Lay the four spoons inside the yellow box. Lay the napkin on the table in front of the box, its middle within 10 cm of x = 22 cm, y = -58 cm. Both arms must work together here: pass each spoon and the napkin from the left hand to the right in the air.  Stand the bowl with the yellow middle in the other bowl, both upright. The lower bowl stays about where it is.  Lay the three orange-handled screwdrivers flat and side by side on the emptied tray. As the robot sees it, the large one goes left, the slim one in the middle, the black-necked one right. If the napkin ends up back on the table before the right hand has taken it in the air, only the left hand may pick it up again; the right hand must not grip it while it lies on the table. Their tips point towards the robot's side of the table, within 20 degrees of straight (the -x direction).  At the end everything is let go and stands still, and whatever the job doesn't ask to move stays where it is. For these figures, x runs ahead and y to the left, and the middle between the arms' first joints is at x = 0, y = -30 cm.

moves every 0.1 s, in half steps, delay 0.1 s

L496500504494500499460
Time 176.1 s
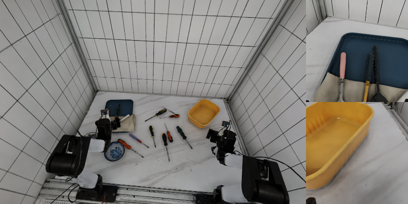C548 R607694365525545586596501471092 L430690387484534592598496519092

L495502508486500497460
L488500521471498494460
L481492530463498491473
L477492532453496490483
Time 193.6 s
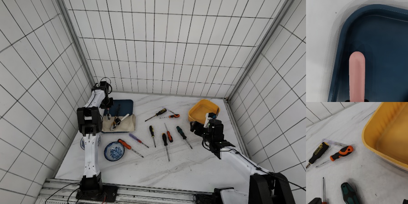C548 R569683368481554582588547489080 L417708421491597524597502526011

R410470530500488548500 L565364488529506461490
R436470526501492536500 L554368501533504467490
R436470524503492536500 L561370513537504463490
R430466528503490538500 L569382512538504457490
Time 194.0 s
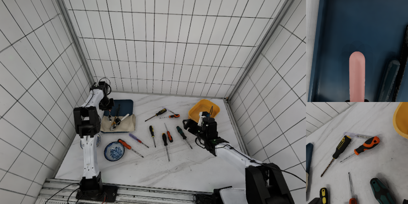C548 R557682370468552579578562491080 L424703414505598521596490525011

R414466532502488542500 L582392497536506449490
R408464532502486546500 L588386494537506445490
R408462532502486548500 L591374502541506442490
R408460530502486548500 L591370506545506442490
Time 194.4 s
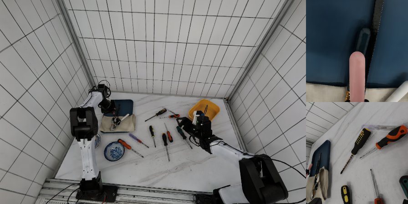C548 R545682373455547576567574493080 L434702406526594521591469526011

R408460530502486548500 L593370506545508440490
R406456530502486548500 L595374502543508440490
R408456530502486548500 L597374502543508438490
R408456530502486548500 L596374500543508438490
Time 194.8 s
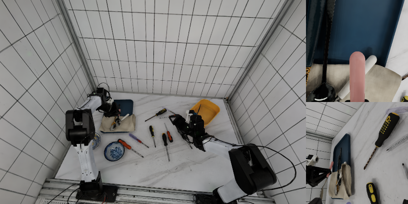C548 R532681376442538572550586495080 L445698399548584525580446526011

R408456530502486548500 L596372498543508438490
R436460524503490538500 L575374514544510454490
R436460522505490538500 L579372511544510452490
R432460524503488540500 L583372505544510448490
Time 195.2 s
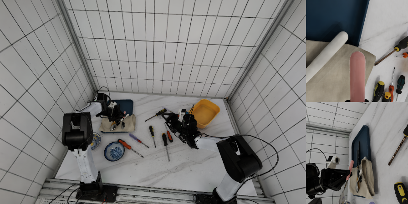C548 R520680378432528568534594495080 L455696394566570528565428527011

R416462527504486544500 L591374488543512442490
R412464524502484544500 L597370486543512440490
R439464515503488534500 L573370504544512452490
R441462517503488534500 L573364504546512452490
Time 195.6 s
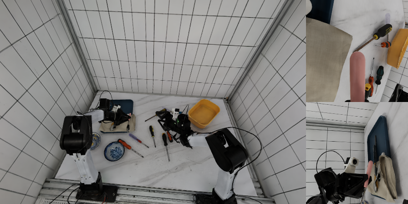C548 R508679381425516564517598495080 L465694388579554529547416527011

R453464516505490530500 L572362500548510448490
R453472516504492526500 L579368485545512446490
R467480509502492518500 L569368490546514454490
R480480506501494512500 L560362501549512458490
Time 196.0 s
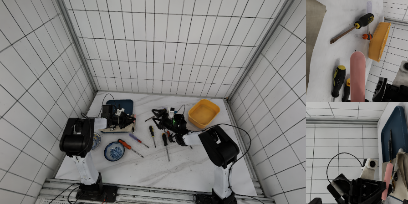C548 R502676383422507562505600496080 L474692383588537531529408526011

R489482507503496510500 L549362504549510462490
R493486507503496506500 L546376496545512466490
R493490507502496504500 L543388490542512470490
R493494507 L538398493540512474490
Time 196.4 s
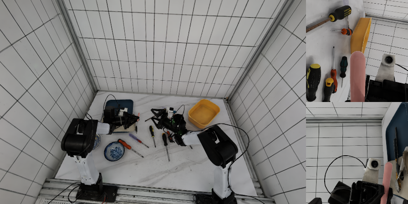C548 R500675383421504561502600496080 L480686383592522533515403521011

R495496506 L528410494536510479490
R496500504 L525414492536510481490
L525416490537510483490
L529418485537510483490
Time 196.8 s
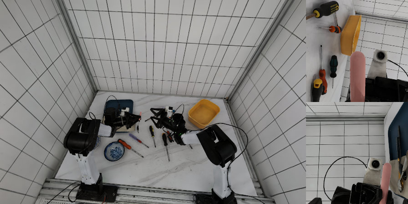C548 R499674384420503560501600497080 L483684382593514534508402518011

L529418485535510483490
L523422490535510485490
L516422495535508489490
L512426497533508491490
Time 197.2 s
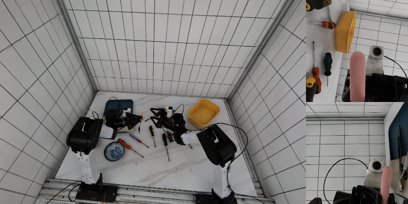C548 R499674384420502559501600497080 L486683381594509533503402517011

L512426495534508493490
L512430495534508493490
L512430495532508493490
L510434495530506495490
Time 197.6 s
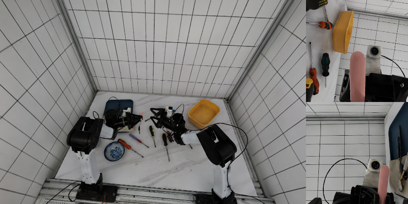C548 R499674384420502559501600497080 L486681381594507533502401515011

L508442497526504496490
L504448500522502496490
L502462502518502496490
L500480502510500499490
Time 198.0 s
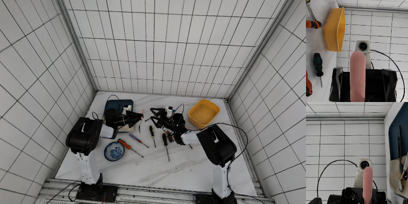C548 R499674384420502559501600497080 L487675380595502530500400505011

hold
L498504500
L498506500
L498506500
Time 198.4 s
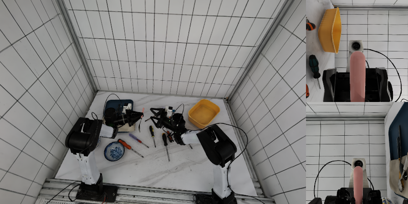C548 R499674384420502559501600497080 L487673380595500530500400502011

L498506500
L498506500
L498506500
L500506500
L500506500
L500504500
hold
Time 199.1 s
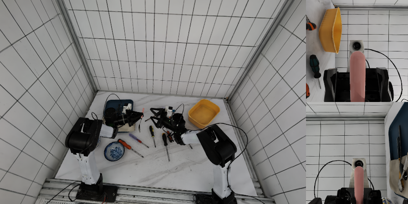C548 R499674384420502559501600497080 L487673380595501530500400502011

hold
hold
R487504515 L516502495
R475506530 L529502491
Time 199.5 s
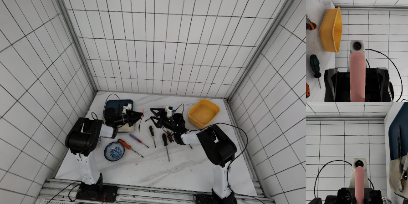C548 R499674384420502559501600497080 L487673380595501530500400503011

R479506530 L528502494
R487508513 L532500493
R496508498 L528500498
R498504496 L532500495
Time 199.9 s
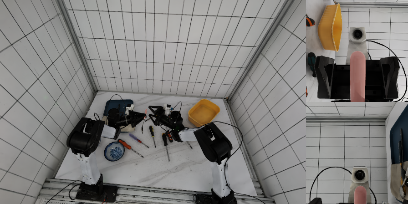C548 R497674388420502559500600497080 L492673379596501529500400503011

R498504496 L530500495
R498504496 L516500501
R498502496 L510500503
R498502496 L510500503
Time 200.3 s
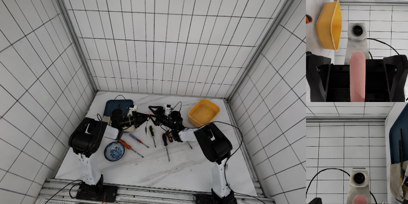C548 R497674388420502559501600497080 L497674377596501529501400503011

L516500499
L520500496
L518500498
L512500501
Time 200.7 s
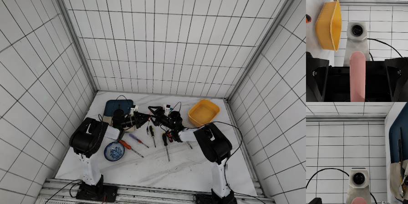C548 R496675388419502559501600497080 L500674377596501529501400503011

L506500503
L502500504
R502500500500502500460
R502500500500502500460
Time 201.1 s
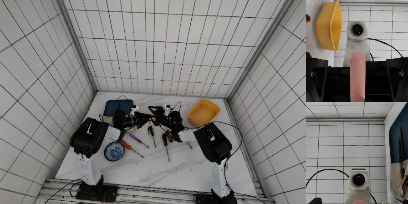C548 R496675388419502559501600497071 L500674377595502530501400503011

R502502500500502500460
R500500498500500500460
R500498498500500502469
R500500498500500500488 L502496502
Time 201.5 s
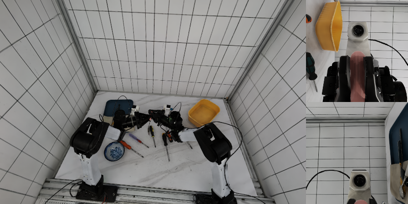C548 R496675388420502560500600497014 L500674377595502530501400503011

R500502498500500500488 L502496502
R500502498500500500488 L500496502
hold
hold
L500496502
hold
hold
hold
L500496502
hold
L500496502
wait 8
L500498502500500498520
L500498502500500498520
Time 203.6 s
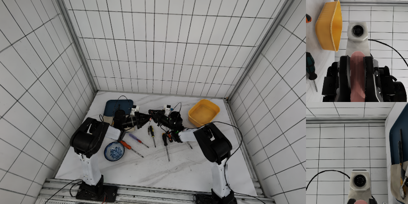C548 R497674388420502560500600497013 L501674377595502530501400503012

L500496502502500500516
R498508498 L500490500508500501500
R494498499 L498506496
R494496499 L498510496
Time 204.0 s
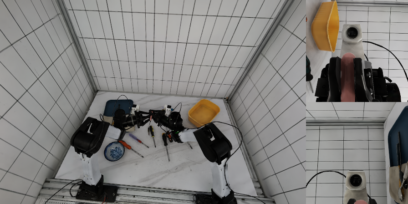C548 R497675389422502562501600497013 L501672378595500530499400503030

R506496501500498496490 L487510493
R516498505497498494490 L477510490
R543498512495504486490 L461510489503504512500
R570496524492510479490 L445508493508508519500
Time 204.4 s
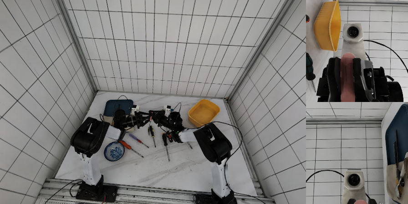C548 R497677388420505560503600495013 L501674377596501529501400503030

R595492534490516475490 L434508504513512531500
R610490541490520473490 L438520505514518541500
R608486539492520473490 L448540503506524550500
R599486534493518470490 L451562492501528552500
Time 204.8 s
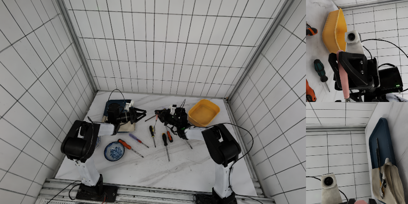C548 R509679391425521563516598486013 L491669382595510529514402488030

R595484534493518470490 L446576483495528555500
R596476538495518470490 L442578475493528555500
R600466541498518472490 L439580473491530555500
R602462543500520472490 L437588471489528555500
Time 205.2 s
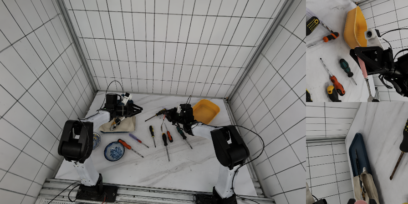C548 R522684394433538564530592476013 L484669387592531524536411474030

R604464543499520470490 L437594467485526556500
R604468543499520468490 L436592461485524556500
R608468543499520468490 L437580465487524555500
R610468541499522468490 L435570470489522553500
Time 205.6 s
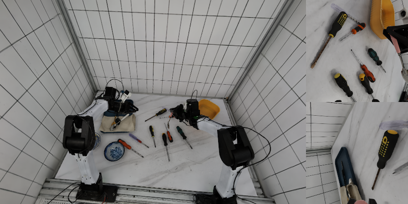C548 R535684398443551564541586468013 L476675390583553518556426463030

R612470540497522466490 L433566474491522553500
R612474540497522466490 L432566476491522553500
R612480540495522464490 L432566476491520553500
R614492538493522464490 L430564478491520553500
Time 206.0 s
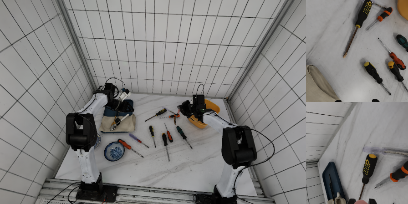C548 R548681403455561566550578462013 L468679393568572517569447451030

R614506536489522463490 L430564478491520553500
R615516534487522463490 L428560482491518553500
R617518534487522463490 L428560482491518553500
R619514534487522463490 L428560482491518553500
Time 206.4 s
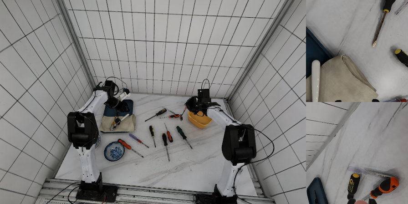C548 R561681407470570565559567455013 L459682396548586519575470441030

R619508534489522463490 L430558482492518551500
R621506532489522463490 L434558484492518551500
R621506530487524461490 L446554481490516543500
R621508530487524461490 L456550482489514535500
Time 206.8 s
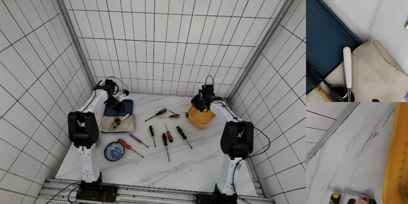C548 R575683412485578561565555447013 L450685398527594522575494434030

R621508528487524461490 L470546479486508521500
R616508522487522463490 L484542475483504512500
R600506513489520471490 L491542471480502506500
R589504510492518473490 L495542468478502502500
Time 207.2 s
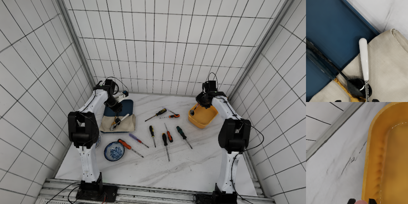C548 R588684417501582557568541439013 L445686399517595525573505431030

R579502509492516477490 L499540468478502502500
R573500514496516478490 L499540468478500500500
R569500512496516480490 L499536468480500500500
R567500506496516482490 L500524474484500499500
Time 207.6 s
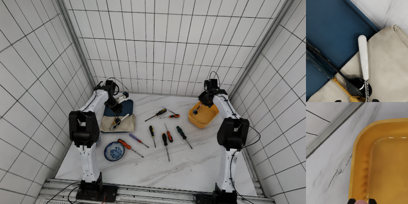C548 R594685418509584553569533436013 L445688398516596521572503431030

R559498507499514484490 L500512480490500499500
R557496507499514484490 L501508486494500499500
R555496509501514486490 L501506492
R557496513501514486490 L502502496
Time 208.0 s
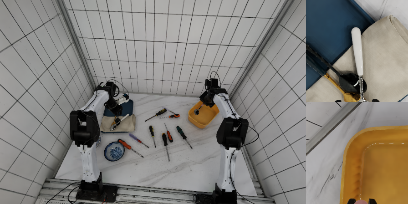C548 R598685418513585551570528434013 L445690396516597516572499431030

R559498509501514486490
R555496507501514486490 L502498502
R547496504501512488490 L502498502
R541494506503512490490 L502498502
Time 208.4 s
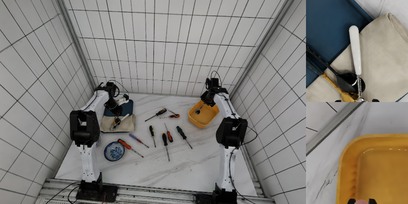C548 R600686419516585550569526433013 L445691395516597515572499431030

R539494507503510492490
R539494507503510492490
R539494509503510492490
R533494507503510492490
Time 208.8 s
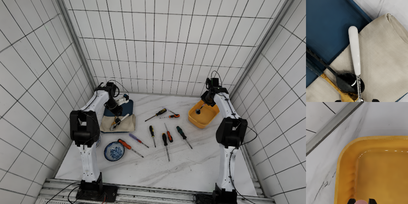C548 R602685419518585549569525432013 L445691395517597515572498431030

R524496504501508494490
R510500501 L500498504
L500498504
L500498504
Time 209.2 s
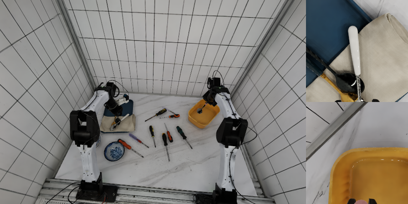C548 R606685420523584549568523430013 L445691395517597515572498431030

L500498502
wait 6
R502512502 L502514504500496500500
R506528505500498502490 L505528510500492500500
R511554509 L509552515500488500500
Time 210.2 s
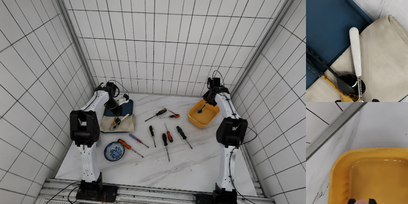C548 R606685420523584549567523430013 L445692396517597516572499431030

R513578511 L514568521500484500500
R513594509 L514586523498486502500
R507590509 L512588521498488502500
R501562510504494502490 L506566520500490504500
